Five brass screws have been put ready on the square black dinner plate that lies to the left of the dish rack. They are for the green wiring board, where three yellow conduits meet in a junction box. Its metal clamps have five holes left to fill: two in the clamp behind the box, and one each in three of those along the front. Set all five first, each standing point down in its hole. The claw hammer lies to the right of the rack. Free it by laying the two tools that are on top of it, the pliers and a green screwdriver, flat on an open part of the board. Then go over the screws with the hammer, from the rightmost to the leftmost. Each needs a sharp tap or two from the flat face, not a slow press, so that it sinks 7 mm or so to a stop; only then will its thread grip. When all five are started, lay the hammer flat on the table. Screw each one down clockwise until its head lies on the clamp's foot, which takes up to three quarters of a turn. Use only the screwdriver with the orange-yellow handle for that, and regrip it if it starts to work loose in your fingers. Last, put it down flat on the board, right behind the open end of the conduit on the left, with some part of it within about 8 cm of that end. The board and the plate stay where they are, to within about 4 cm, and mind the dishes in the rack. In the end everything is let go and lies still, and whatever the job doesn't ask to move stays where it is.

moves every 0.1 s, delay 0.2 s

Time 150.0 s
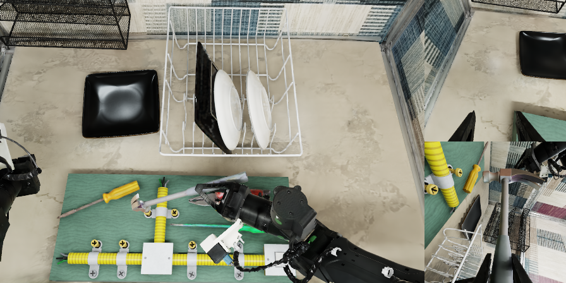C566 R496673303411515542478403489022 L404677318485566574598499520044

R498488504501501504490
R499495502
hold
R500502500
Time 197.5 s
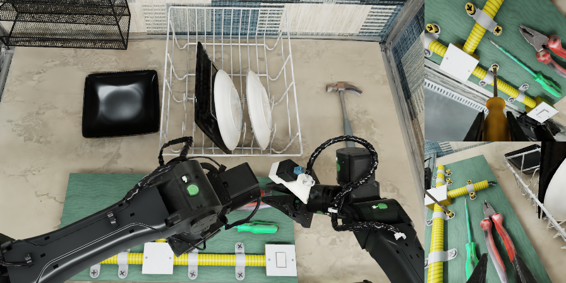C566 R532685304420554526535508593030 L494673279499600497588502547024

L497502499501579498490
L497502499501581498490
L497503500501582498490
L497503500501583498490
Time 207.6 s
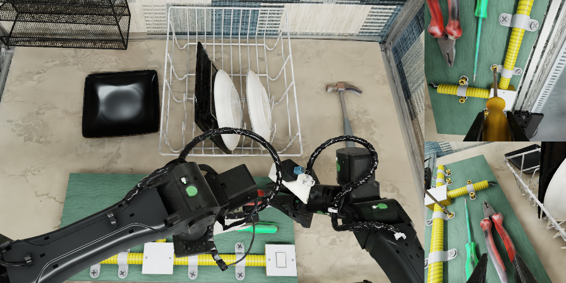C566 R532685304420554526535508593030 L493675279498600499513499401024

L498504500501537499490
L498504500501553499490
L499504501501566499490
L499504501500553499490
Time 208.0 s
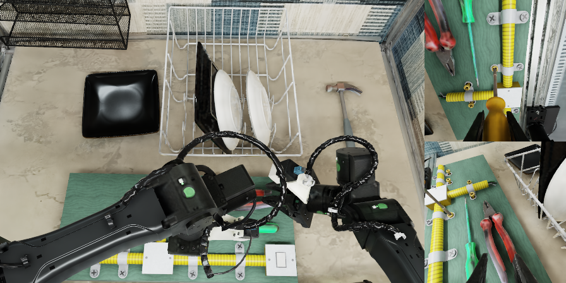C566 R532685304420554526535508593030 L493675279499600499484499401024

L499503500500535499490
L499502499499495500490
L499501499499464500490
L498495498499464498490
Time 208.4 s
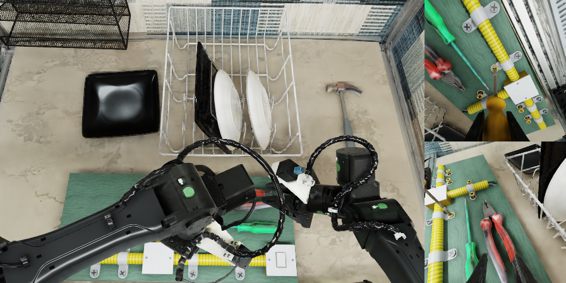C566 R532685304420554526535508593030 L493675280499600500452499412024

L497489498500474497490
L496483498502486495490
L494476497503492492490
L494476497503496492490
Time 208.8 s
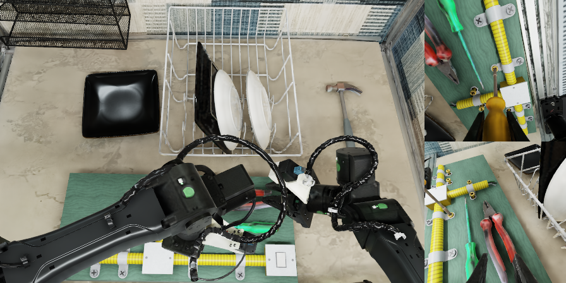C566 R532685304420554526535508593030 L493675280499600499474499403024

L495479497503497493490
L497486498502498495490
L498491499501499497490
L498492499
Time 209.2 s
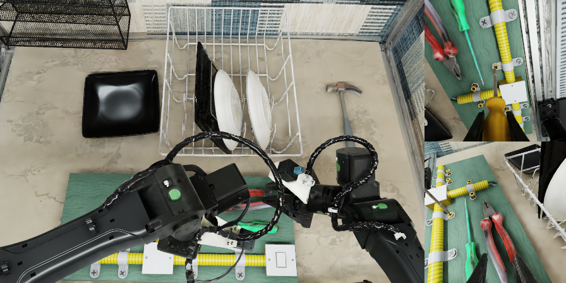C566 R532685304420554526535508593030 L492671279504600502477503403024

L498492499
L498492499
L498493499
L498496499
hold
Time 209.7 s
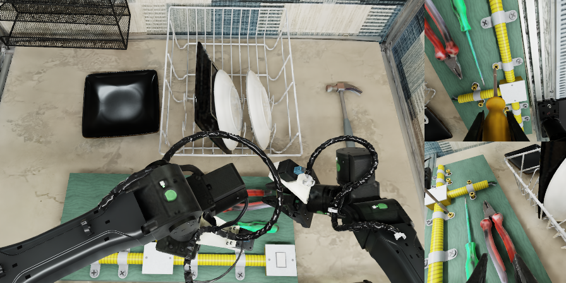C566 R532685304420554526535508593030 L491669279506600503477504403024

hold
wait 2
L495488501501495496490
L490476502503491491490
L485476514501469492490
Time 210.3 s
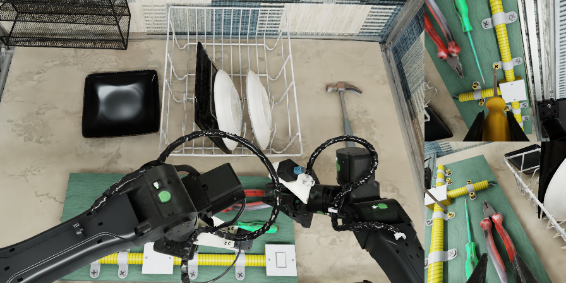C566 R532685304420554526535508593030 L491668279506600503478504403024

L483481524497450494490
L483493534493435497490
L485500538491428498490
L490509533490425500490
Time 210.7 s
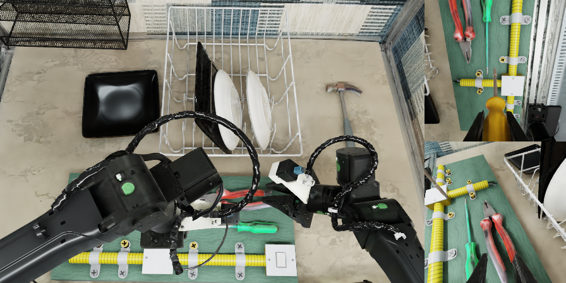C566 R532685304420554526535508593030 L484661285511599507518505402024

L495515527489424501490
L501520518489428502490
L505521513490432503490
L505515508493452502490
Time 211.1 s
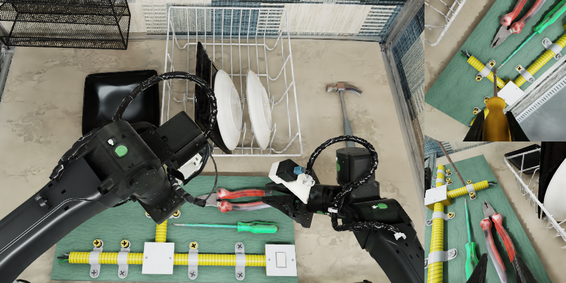C566 R532685304420554526535508593030 L481664294506600505579498439024

L505509505496470501490
L504504504498485500490
L503503504499493501490
L503503504499496501490
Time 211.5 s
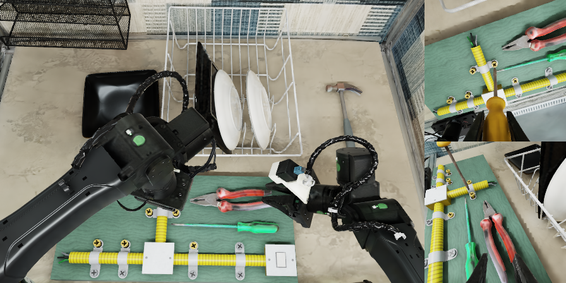C566 R532685304420554526535508593030 L482667295504600501596497474024

L503503504
L502503503
L501503501
hold
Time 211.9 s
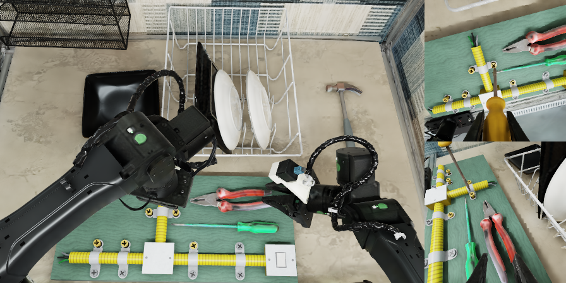C566 R532685304420554526535508593030 L482667296503600501597497478024

hold
hold
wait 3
L501503501
L501506501499501502490
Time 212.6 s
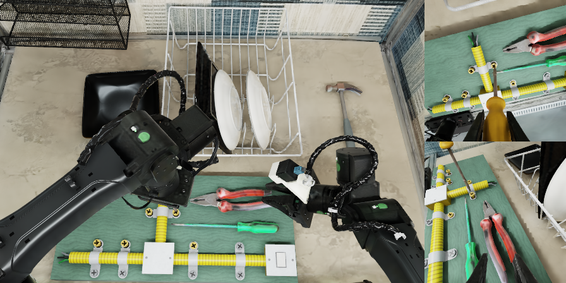C566 R532685304420554526535508593030 L483668296502600500597498478024

L502509502498501503490
L502511502498501503490
L502510502498501503490
L501507501
L501505501
L500503500
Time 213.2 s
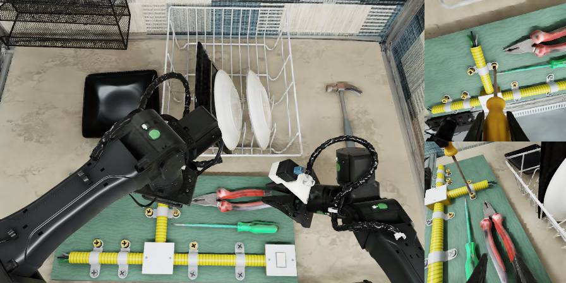C566 R532685304420554526535508593030 L483671296500600497598500478024

L500502500
L500502500
L500502500
L500502500
L500502501
L500502501
L499502500
L499502500
L499502500
L499502500
L499502499
hold
